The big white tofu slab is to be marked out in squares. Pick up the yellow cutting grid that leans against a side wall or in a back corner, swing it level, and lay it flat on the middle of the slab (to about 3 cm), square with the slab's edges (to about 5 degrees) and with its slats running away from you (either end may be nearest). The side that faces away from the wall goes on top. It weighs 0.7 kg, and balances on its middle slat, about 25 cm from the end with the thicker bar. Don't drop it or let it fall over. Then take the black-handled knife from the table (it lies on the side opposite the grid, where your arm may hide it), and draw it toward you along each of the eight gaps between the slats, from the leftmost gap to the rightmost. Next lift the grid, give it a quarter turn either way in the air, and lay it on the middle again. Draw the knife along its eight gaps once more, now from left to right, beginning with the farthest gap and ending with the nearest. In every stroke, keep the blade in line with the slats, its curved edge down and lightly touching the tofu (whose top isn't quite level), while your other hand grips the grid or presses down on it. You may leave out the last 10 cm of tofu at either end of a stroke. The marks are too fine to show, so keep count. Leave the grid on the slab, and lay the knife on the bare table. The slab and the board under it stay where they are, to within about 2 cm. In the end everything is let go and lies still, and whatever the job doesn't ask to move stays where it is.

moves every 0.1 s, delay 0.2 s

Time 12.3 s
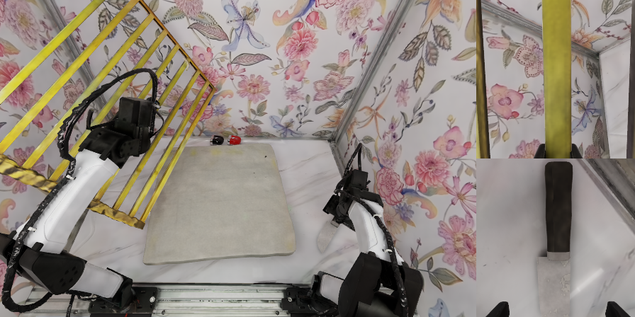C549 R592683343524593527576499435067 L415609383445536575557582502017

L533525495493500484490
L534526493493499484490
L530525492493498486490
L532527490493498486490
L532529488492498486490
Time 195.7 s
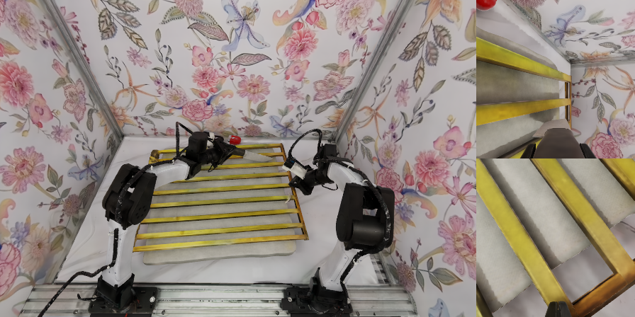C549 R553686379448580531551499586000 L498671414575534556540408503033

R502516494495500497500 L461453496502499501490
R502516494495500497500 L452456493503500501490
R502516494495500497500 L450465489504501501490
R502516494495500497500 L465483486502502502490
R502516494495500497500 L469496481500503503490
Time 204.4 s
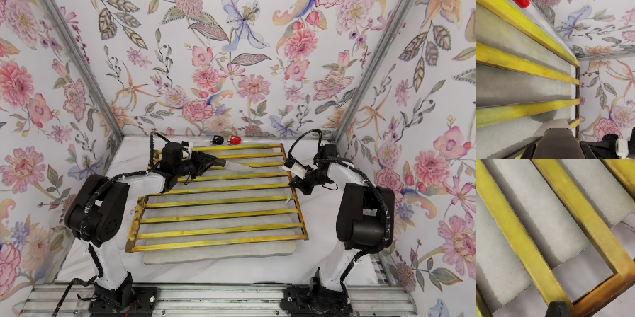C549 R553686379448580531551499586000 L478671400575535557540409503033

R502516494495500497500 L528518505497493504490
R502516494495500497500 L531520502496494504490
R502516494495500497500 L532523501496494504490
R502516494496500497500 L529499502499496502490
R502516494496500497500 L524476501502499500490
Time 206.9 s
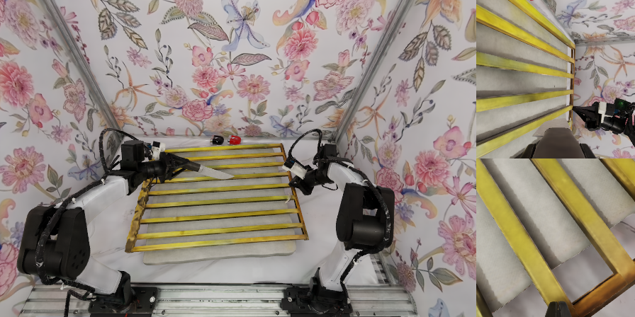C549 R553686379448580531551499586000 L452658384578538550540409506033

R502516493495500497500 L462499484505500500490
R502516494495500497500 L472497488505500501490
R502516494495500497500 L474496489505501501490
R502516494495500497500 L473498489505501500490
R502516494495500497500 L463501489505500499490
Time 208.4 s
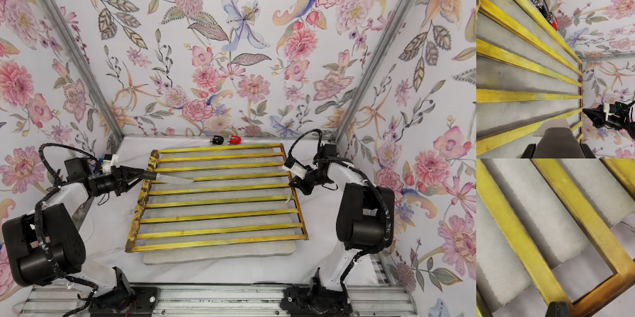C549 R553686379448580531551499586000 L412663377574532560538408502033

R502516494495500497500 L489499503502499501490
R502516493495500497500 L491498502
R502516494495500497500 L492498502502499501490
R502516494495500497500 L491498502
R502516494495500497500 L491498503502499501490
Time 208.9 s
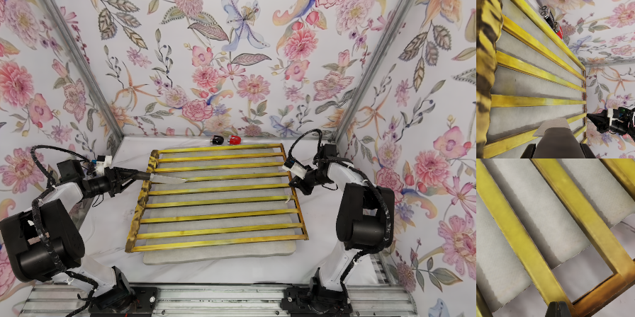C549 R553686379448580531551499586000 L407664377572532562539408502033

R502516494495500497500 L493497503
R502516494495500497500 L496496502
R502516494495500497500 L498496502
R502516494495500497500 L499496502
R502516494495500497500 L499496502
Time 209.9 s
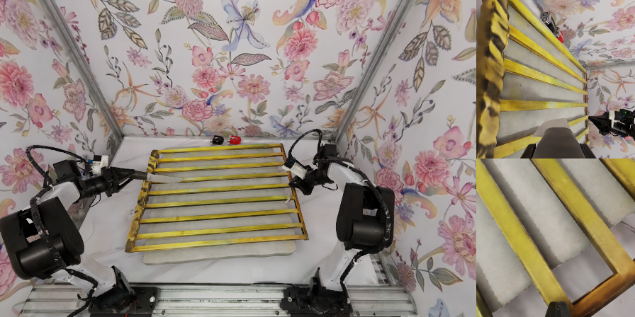C549 R553686379448580531551499586000 L404664378571531563540408501032

R502516494495500497500
R502516494495500497500 L498512501501499501490
R502516493495500497500 L497525503502499502490
R502516494495500497500 L495536503499497505490
R502516494495500497500 L494542501495494507490
R502516494495500497500 L501531503494493507490
R502516494495500497500 L509520506495493507490
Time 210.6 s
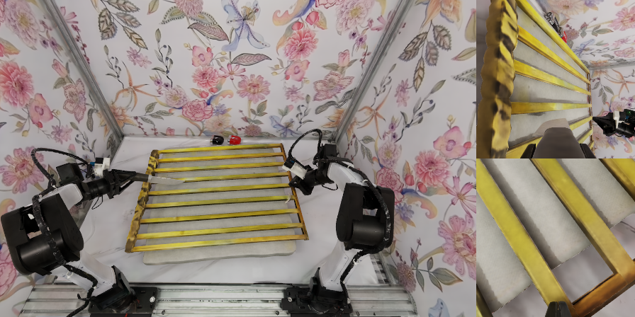C549 R553686379448580531551499586000 L404670379570532564540409501032

R502516494495500497500 L522515509495494507490
R502516494495500497500 L534513510495495507490
R502516494495500497500 L525513508495494507490
R502516494495500497500 L524515506494493506490
R502516494495500497500 L526515506493492505490
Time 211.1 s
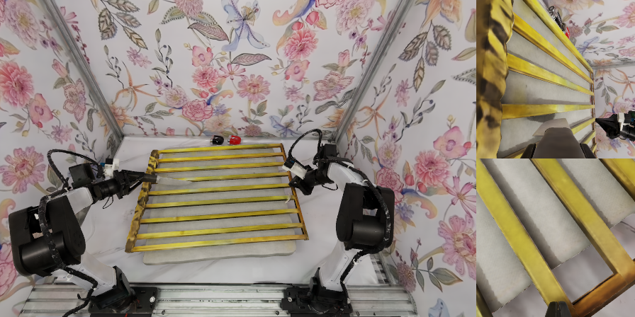C549 R553686379448580531551499586000 L413671381571533563541409502033

R502516494495500497500 L522515504494493505490
R502516494496500497500 L528515504494494505490
R502516494496500497500 L529517504493493504490
R502516493495500497500 L524517503494493504490
R502516493495500497500 L529519503494494504490
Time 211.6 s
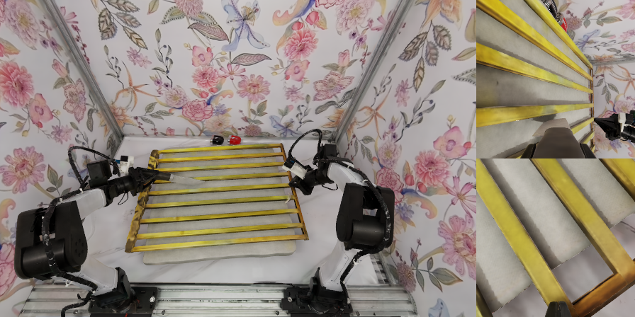C549 R553686379448580531551499586000 L425671382571535561542409503033

R502516494495500497500 L529521504493493504490
R502516494495500497500 L525521504493493504490
R502516493495500497500 L527519505494493504490
R502516493495500497500 L528518507494493504490
R502516493495500497500 L524518507495493504490
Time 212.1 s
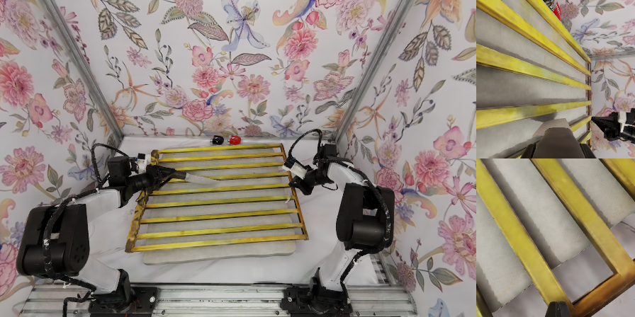C549 R553686379448580531551499586000 L440671384573536558542409504033

R502516494495500497500 L528517507496493504490
R502516494495500497500 L529516508496493504490
R502516493495500497500 L525515507496493504490
R502516493495500497500 L527515508496493504490
R502516493495500497500 L529515508497492504490
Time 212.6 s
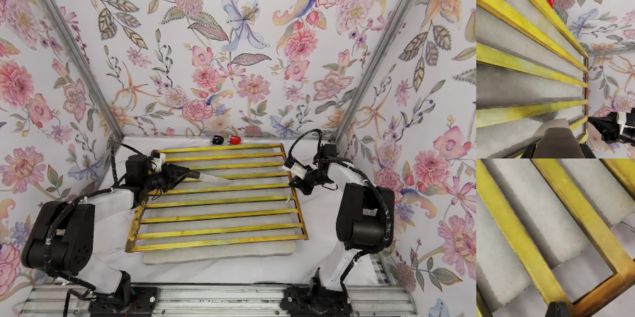C549 R553686379448580531551499586000 L454670385574536557542409504033

R502516493495500497500 L525515508497492504490
R502516494495500497500 L528515507498493504490
R502516494495500497500 L528514508498492503490
R502516493495500497500 L525514507498492503490
R502516494495500497500 L528514507498492503490
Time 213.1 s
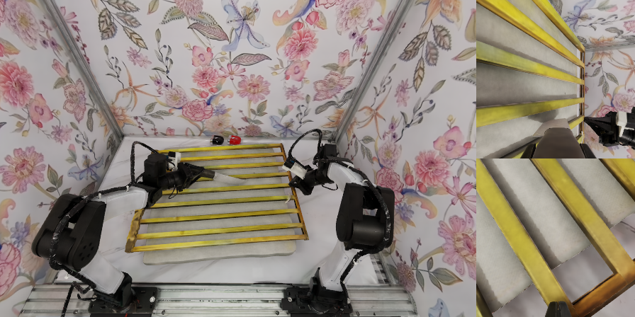C549 R553686379448580531551499586000 L468670385575537556542409504033

R502516494495500497500 L530513507498492503490
R502516493495500497500 L526513507499492504490
R502516494495500497500 L529514506499492504490
R502516494495500497500 L530515506499492504490
R502516493495500497500 L526516506499492503490
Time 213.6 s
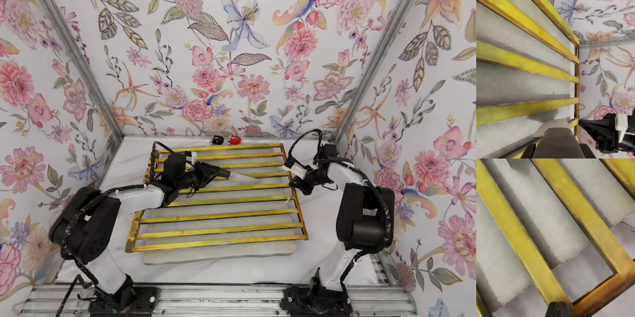C549 R553686379448580531551499586000 L483670385575536555541409504033

R502516494495500497500 L528517504498493503490
R502516494495500497500 L529519502498493504490
R502516493495500497500 L527497502500496502490
R502516494495500497500 L521475501503498499490
R502516493495500497500 L496461501502497500490
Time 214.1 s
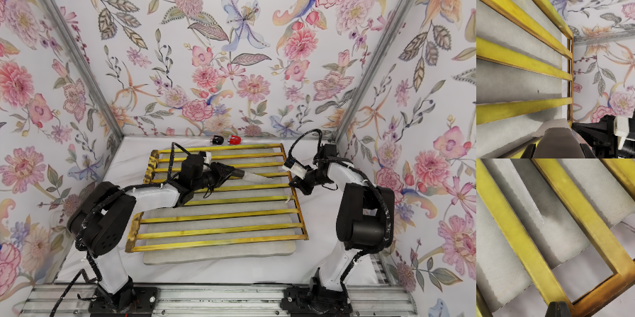C549 R553686379448580531551499586000 L497670386575535556540409503033

R502516493495500497500 L478447502503497500490
R502516494495500497500 L462449498503498499490
R502516494495500497500 L456455494504500499490
R502516494495500497500 L455471490504501500490
R502516493495500497500 L467490488
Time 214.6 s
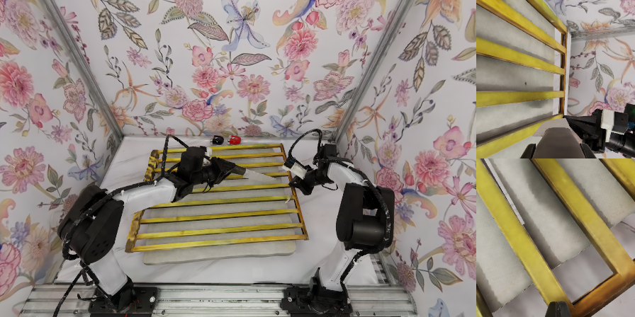C549 R553686379448580531551499586000 L494661384576538553542409505033

R502516494495500497500 L468502483500502502490
R502516493495500497500 L467502481500503502490
R502516493495500497500 L459498479501504501490
R502516494495500497500 L466492484503503500490
R502516493495500497500 L468491483504502500490
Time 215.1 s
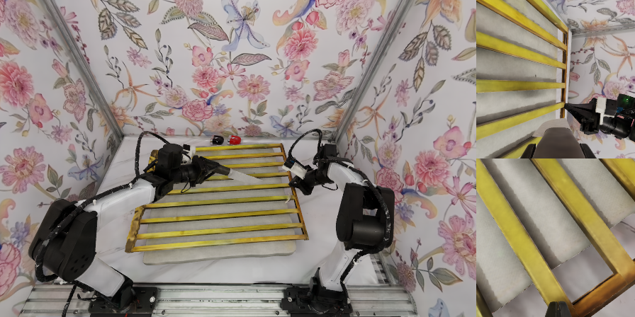C549 R553686379448580531551499586000 L479658380577540549543410506033

R502516493495500497500 L468495480504502500490
R502516494495500497500 L461498478
R502516493495500497500 L469497483503500501490
R502516493495500497500 L470497484504500501490
R502516493495500497500 L469499482504501501490
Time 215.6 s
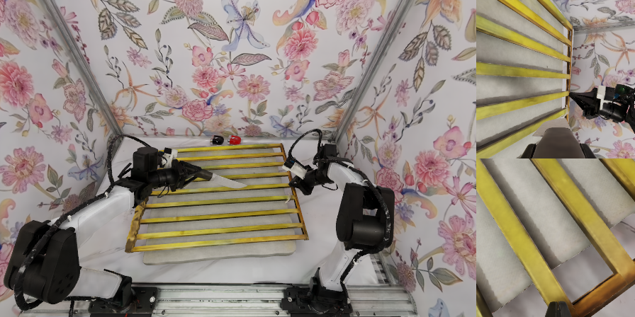C549 R553686379448580531551499586000 L462656373578539548542409506033

R502516493495500497500 L461502479503500501490
R502516494495500497500 L471501483503500501490
R502516493495500497500 L473501484504501501490
R502516493495500497500 L470502484504501501490
R502516494495500497500 L460504483504499501490
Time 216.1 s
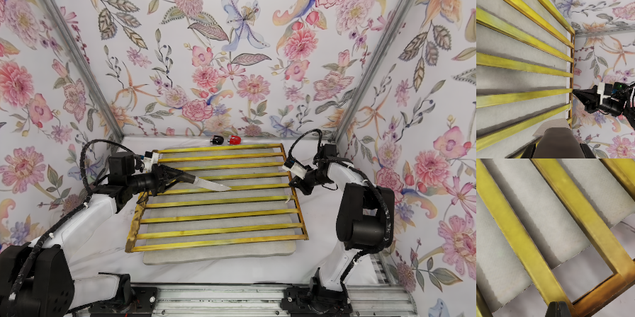C549 R553686379448580531551499586000 L451655369579538549541409504033

R502516494495500497500 L458505484503498501490
R502516493495500497500 L461508484
R502516494495500497500 L462510485502500501490
R502516494495500497500 L476508488
R502516493495500497500 L475507491503501501490
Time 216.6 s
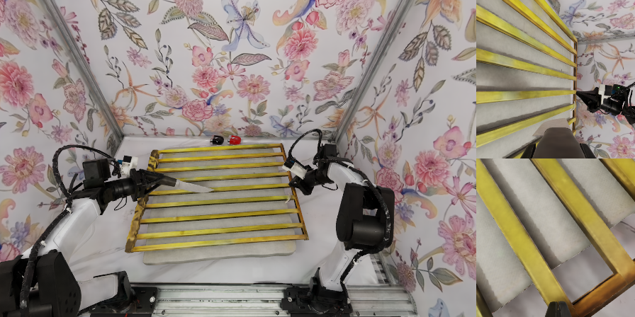C549 R553686379448580531551499586000 L433656366576536554540409504033

R502516494495500497500 L472505493504500501490
R502516493495500497500 L463505494504498501490
R502516493495500497500 L473504495504499502490
R502516494495500497500 L480504496503500502490
R502516494495500497500 L485504497502500502490
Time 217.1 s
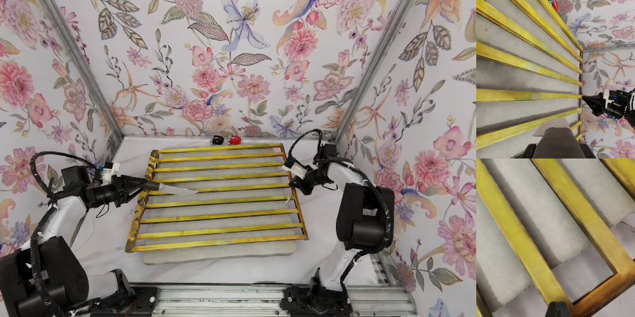C549 R553686379448580531551499586000 L419659364573536558540409505032

R502516493495500497500 L482504499502498502490
R502516494495500497500 L483504500502498502490
R502516494495500497500 L487503499
R502516493495500497500 L490503500501499501490
R502516493495500497500 L492502500
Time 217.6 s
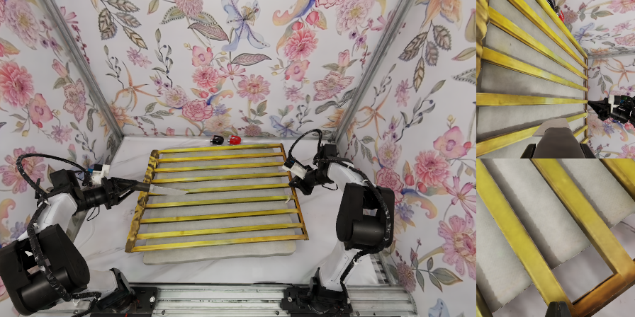C549 R553686379448580531551499586000 L410661364571536561542409504032

R502516494495500497500 L493502499500499501490
R502516494495500497500 L492502500
R502516493495500497500 L492502500500499501490
R502516494495500497500 L494502500
R502516494495500497500 L498502499
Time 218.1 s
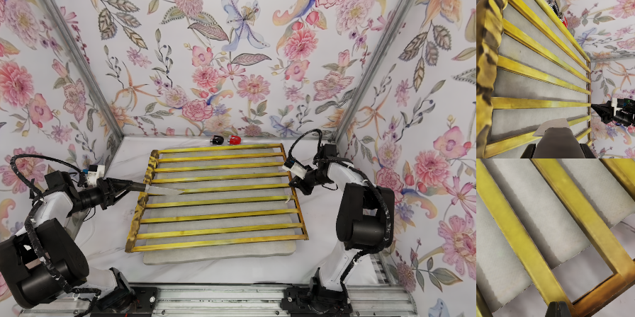C549 R553686379448580531551499586000 L407662364569536563543410504032

R502516494495500497500 L500501499
R502516494495500497500
R502516494495500497500
R502516494495500497500
R502516494495500497500
R502516494495500497500
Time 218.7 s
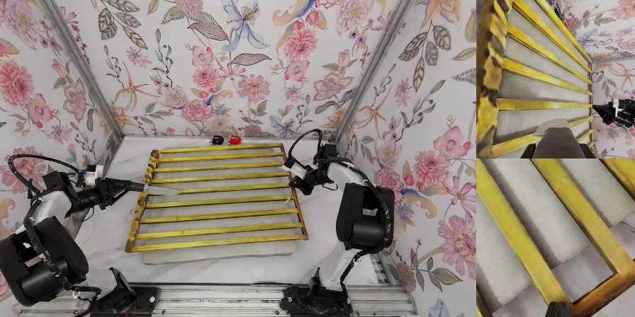C549 R553686379448580531551499586000 L406662364569537563544410504032

R502516494495500497500
R502516494496500497500 L498513502502500501490
R502516494495500497500 L496525505503500503490
R502516493495500497500 L494536503500498505490
R502516494495500497500 L494541500496497507490
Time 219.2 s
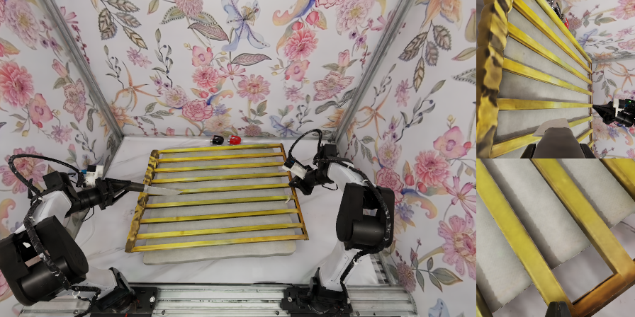C549 R553686379448580531551499586000 L405663364569536563544410504032

R502516493495500497500 L498531500496496508490
R502516494495500497500 L502522501495496508490
R502516493495500497500 L510518503496496508490
R502516494495500497500 L515516505496496509490
R502516493495500497500 L520516505495496508490
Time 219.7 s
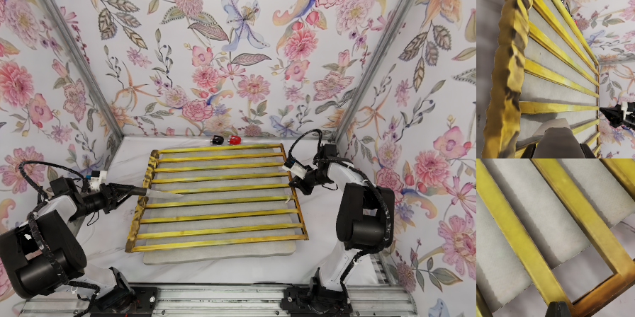C549 R553686379448580531551499586000 L406670365568537564544410505032

R502516493495500497500 L520516505494496506490
R502516494495500497500 L520517505494495505490
R502516494495500497500 L520517505495495505490
R502516493495500497500 L521516504495494505490
R502516494495500497500 L521515505495494505490
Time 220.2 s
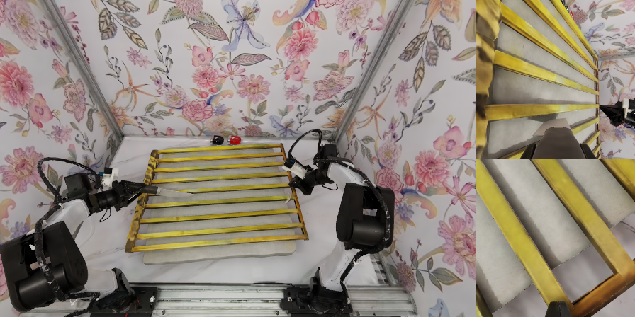C549 R553686379448580531551499586000 L416670367569538561545411504033

R502516494495500497500 L521515505495494504490
R502516494495500497500 L521515505496494504490
R502516493495500497500 L522516505496494504490
R502516494495500497500 L522517504496494504490
R502516494495500497500 L523519504495493504490
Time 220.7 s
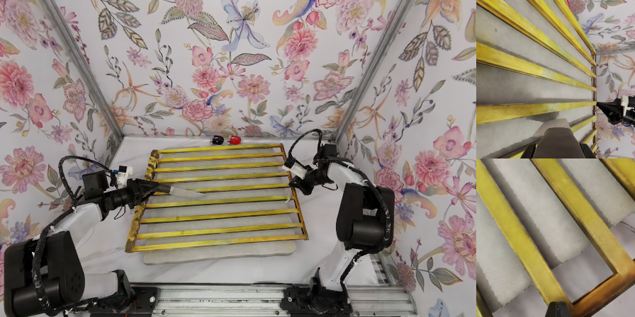C549 R553686379448580531551499586000 L428670368571538559544411504033

R502516494495500497500 L522521504494493503490
R502516494495500497500 L523520504494493504490
R502516494495500497500 L522520504494493504490
R502516494495500497500 L522519505495493504490
R502516494495500497500 L522518506495493503490
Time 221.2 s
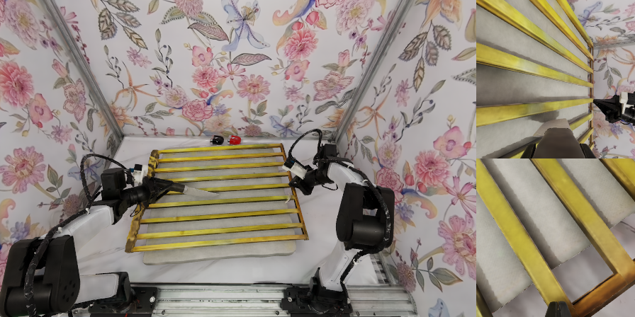C549 R553686379448580531551499586000 L440670369573538556544410504033

R502516494495500497500 L522517507496493503490
R502516494495500497500 L523515507497493503490
R502516494495500497500 L523514507497493503490
R502516494495500497500 L523513508498493503490
R502516494495500497500 L523512508498492504490
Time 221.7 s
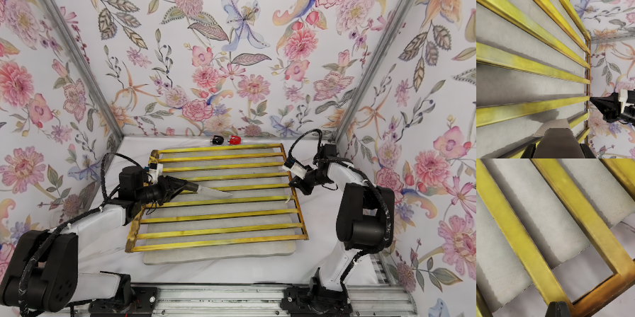C549 R553686379448580531551499586000 L453670370575538554543410504033

R502516494495500497500 L524512509499492504490
R502516494496500497500 L524511509499492504490
R502516494496500497500 L523511509499492503490
R502516494495500497500 L523511509499492503490
R502516493495500497500 L523511508499492503490
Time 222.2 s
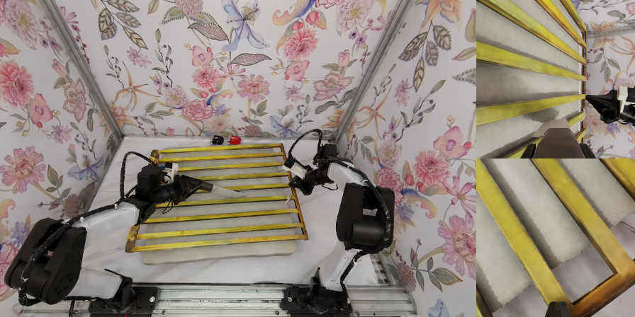C549 R553686379448580531551499586000 L466670371576538553543410504033

R502516493495500497500 L524511508500492503490
R502516494495500497500 L524511508500492503490
R502516493495500497500 L524511507500491503490
R502516494495500497500 L524512507500491503490
R502516493495500497500 L524513506500491503490
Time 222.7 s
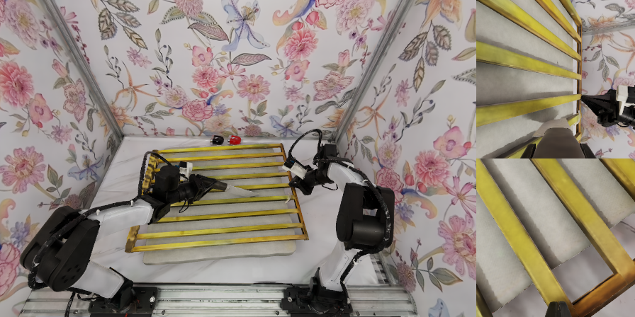C549 R553686379448580531551499586000 L480670371576538553542409503033

R502516494495500497500 L524513507499492503490
R502516494495500496500 L525514506499492503490
R502516493495500496500 L525515505499492503490
R502516493495500497500 L521517502499493504490
R503516494495500497500 L516519501498494505490
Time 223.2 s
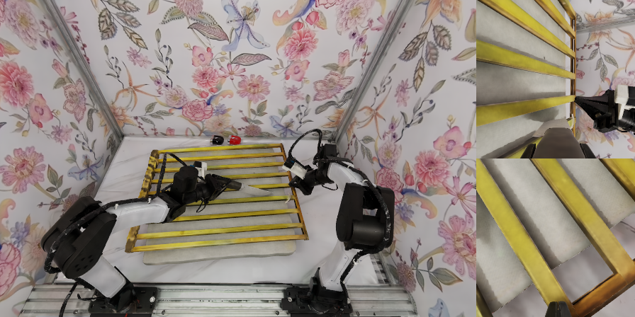C549 R553686379448580531551499586000 L493670372576537554542409503033

R503516494495500497500 L509510501499495503490
R502516494495500497500 L505501501501496502490
R502516494496500497500 L502479502502496501490
R502516494496500496500 L501457505503496499490
R502516494495500497500 L500459505504496499490
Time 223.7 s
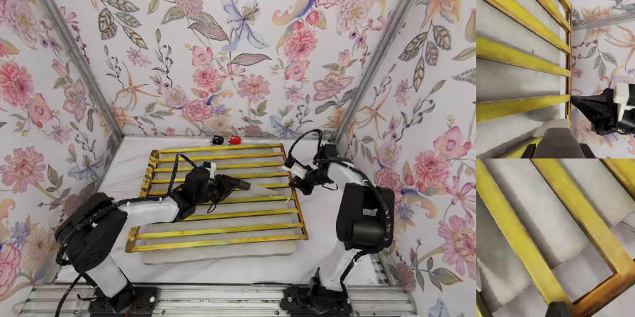C549 R553686379448580531551499586000 L500670371576537554542409503033

R502516494495500497500 L499463504505496498490
R503516494495500497500 L498474503506496497490
R502516493495500497500 L498483503505496498490
R502516494495500497500 L498483503506496497490
R502516494495500496500 L499481504506496497490
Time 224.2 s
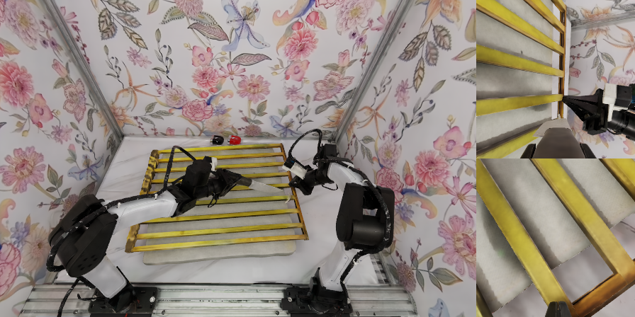C549 R553686379448580531551499586000 L501664372575539553544410505033

R502516494495500497500 L499481504506496497490
R502516494495500497500 L499483503506497497490
R503516494496500497500 L500487503504497497490
R502516494496500497500 L500493503503498498490
R502516493495500497500
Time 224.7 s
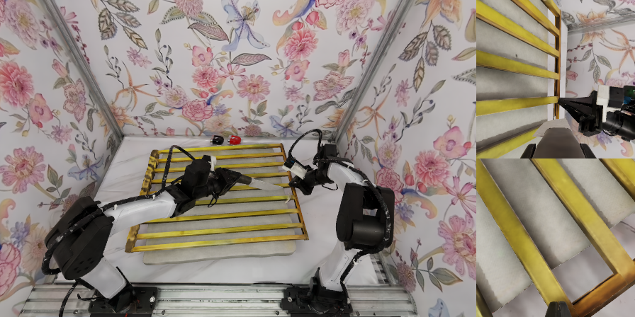C549 R553686379448580531551499586000 L501661372575537556542409503033

R502516493495500497500
R502516494495500497500 L500503499
R502516494495500497500 L500504499
R502516493495500497500 L500504499
R502516494495500497500 L500504499
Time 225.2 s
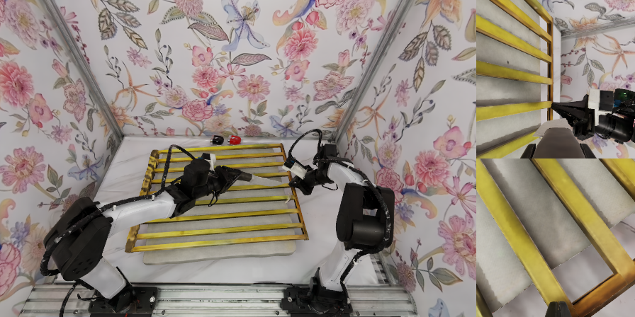C549 R553686379448580531551499586000 L501659373574534558541409501033

R502516494495500497500 L500504499
R502516493495500496500 L500504499
R502516494495500497500 L500504499
R502516494495500497500 L500504499
R503516494495500497500 L500504499
R502516494495500497500 L500503499
R502516494496500497500 L500502500
R502516494496500497500
R502516493495500497500
R502516493495500497500 L493503495498503502490
R502516493495500497500 L487504490496505503490
R502516494495500497500 L474500485496506504490
R502516494495500497500 L462493484497506503490
R502516493495500497500 L466490488498505502490
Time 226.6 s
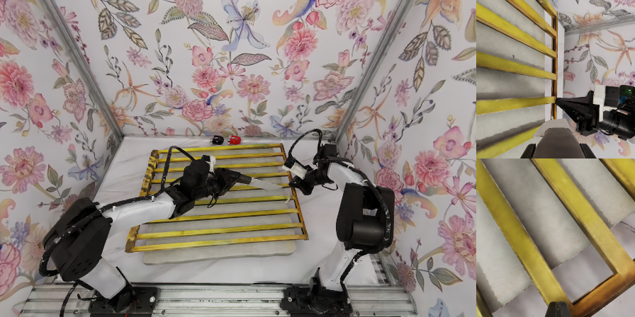C549 R553686379448580531551499586000 L499661371575537555542409503033

R502516494495500497500 L466491487499506502490
R502516494495500497500 L466497484498506503490
R502516493495500497500 L460501481497506503490
R502516494495500496500 L458500480497505503490
R502516494495500497500 L459499479498506502490
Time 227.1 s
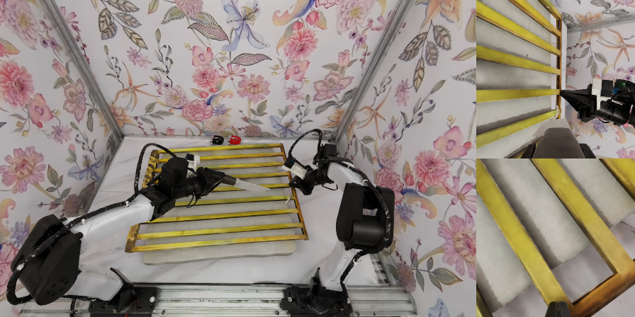C549 R553686379448580531551499586000 L485657368576538553543410503033

R502516493495500497500 L461502477497506502490
R503516494495500497500 L461504475497506502490
R502516494495500497500 L462506472497507502490
R502516494495500497500 L464505471497507502490
R502516494496500496500 L464505471497507501490
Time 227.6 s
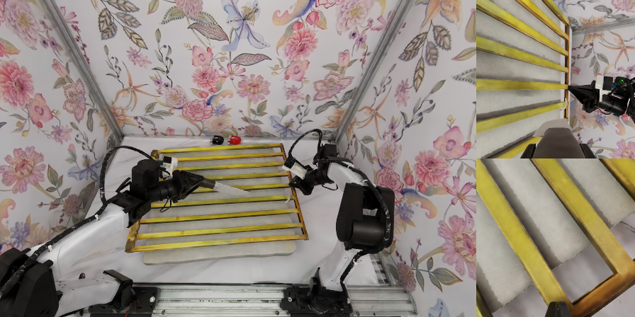C549 R553686379448580531551499586000 L467655363576539553544410503033

R502516494495500497500 L464504471497507501490
R502516493495500497500 L466505472497507500490
R503516494495500497500 L465506473497507500490
R502516494495500497500 L466508474497507500490
R502516494495500496500 L467509475496506499490
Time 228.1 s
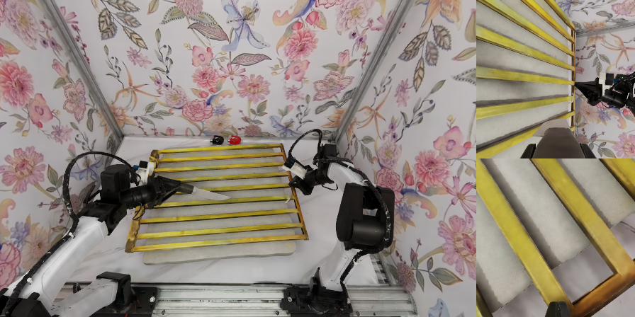C549 R553686379448580531551499586000 L449654357575539554545411502033

R502516494496500496500 L468507477497505499490
R502516494495500497500 L468503478499505499490
R503516494495500497500 L471498481500505499490
R503516494495500497500 L470497485501504499490
R502516494495500496500 L470498486501503498490
